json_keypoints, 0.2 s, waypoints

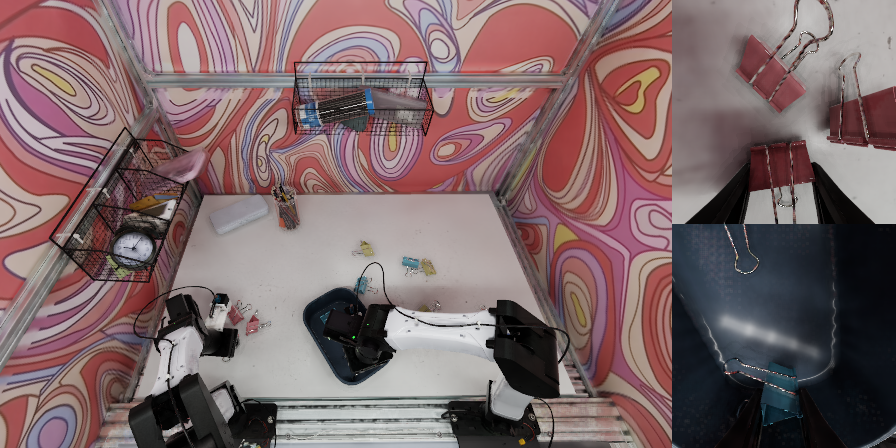R 121 -7 50, 5 2 -100, 33 -95 0, 30. L 180 356 23, 31 -12 -94, -11 -99 9, 50. Camera -124 63 884, 64 0 -77, -1 -100 0
{"right": {"points": [114.7, -9.9, 169.9, 113.2, 16.5, 50.2, 129.5, -30.8, 50.0]}, "left": {"points": [142.9, 370.6, 135.8, 176.0, 321.0, 25.8, 184.0, 390.7, 19.4]}}

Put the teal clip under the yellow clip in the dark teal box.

{"right": {"points": [114.9, -9.9, 169.9, 115.8, 9.0, 50.2, 126.9, -23.3, 50.0]}, "left": {"points": [143.1, 370.1, 135.5, 177.4, 328.0, 25.1, 183.7, 381.1, 19.9]}}
